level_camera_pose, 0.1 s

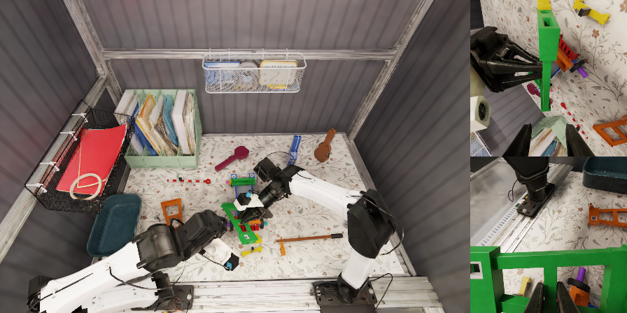R 25 734 312, -71 55 -44, -47 9 88, 12. L -48 665 263, 40 72 57, -61 67 -41, 33. Camera 894, 0 78 63, 100 0 0
R506683328429555456453509588012 L488666316540572557439567459033

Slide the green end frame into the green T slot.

R504680324426546451445503584000 L488666316540572557439567459032
